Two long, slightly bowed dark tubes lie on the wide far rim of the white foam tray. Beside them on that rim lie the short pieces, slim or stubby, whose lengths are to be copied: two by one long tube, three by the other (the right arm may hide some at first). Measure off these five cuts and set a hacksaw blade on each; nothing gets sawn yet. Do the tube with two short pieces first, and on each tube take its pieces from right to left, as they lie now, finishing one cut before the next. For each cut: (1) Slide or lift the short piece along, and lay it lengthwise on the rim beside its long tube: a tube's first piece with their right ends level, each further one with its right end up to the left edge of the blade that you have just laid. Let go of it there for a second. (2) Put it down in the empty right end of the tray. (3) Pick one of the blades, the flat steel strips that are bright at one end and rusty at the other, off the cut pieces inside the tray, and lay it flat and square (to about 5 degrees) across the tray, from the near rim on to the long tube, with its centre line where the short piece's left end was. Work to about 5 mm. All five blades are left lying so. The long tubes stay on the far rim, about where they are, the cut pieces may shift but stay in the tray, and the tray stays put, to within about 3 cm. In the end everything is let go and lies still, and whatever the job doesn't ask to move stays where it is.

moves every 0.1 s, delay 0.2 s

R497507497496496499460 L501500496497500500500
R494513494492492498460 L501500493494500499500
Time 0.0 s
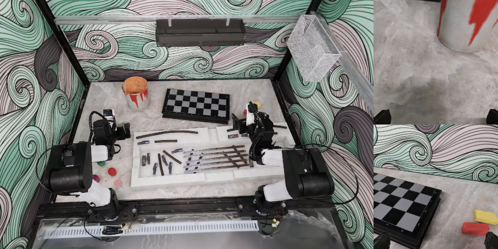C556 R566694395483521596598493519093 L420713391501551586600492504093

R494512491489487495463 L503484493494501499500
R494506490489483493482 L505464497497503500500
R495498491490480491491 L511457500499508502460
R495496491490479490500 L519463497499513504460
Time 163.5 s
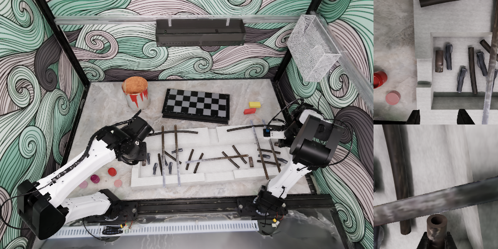C556 R613724367493600503519498598014 L451695341498596529600500507036

R498508497498500501490
R498505498
R499502500
hold
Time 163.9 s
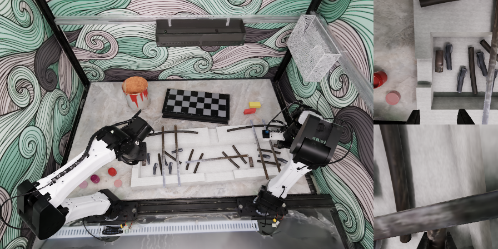C556 R613727367492600502519500598014 L451695341498596529600500507036

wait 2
R499500500500500500514
R499500500500500500511
R500500500500500500509
hold
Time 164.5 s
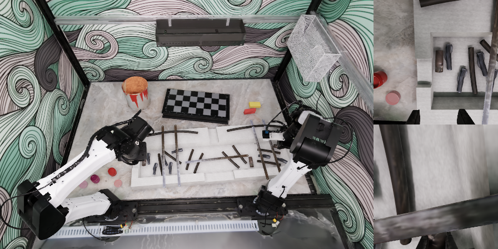C556 R613727367492600502519500598020 L451695341498596529600500507036

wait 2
R497493495498500502500
R494486491496500503500
R493468490495500503500
R494450493497500502500
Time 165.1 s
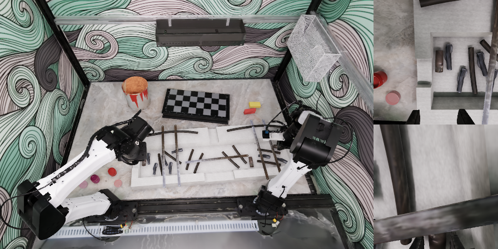C556 R613727366492600501519501598025 L451695341498596529600500507036

R491441499501499501500
R487440500503498500500
R470458497503497502510
R456475495503495504510
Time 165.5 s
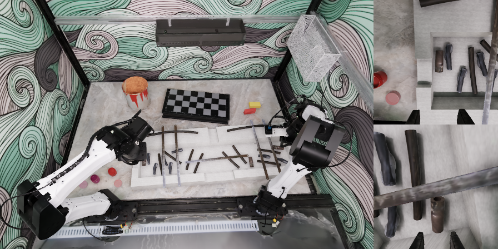C556 R612716366491600499518502598025 L451695341498596529600500507036

R455486494502496505506
R454492492502497505500
R455494493502498505500
R451496493503498506500
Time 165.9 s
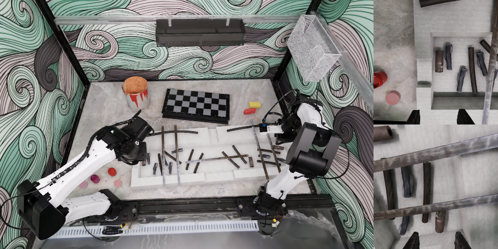C556 R602709365490600501511500599034 L451695341498596529600500507036

R464494498504500505500
R465495499505500505500
R462495499505500505500
R453496497505498505500
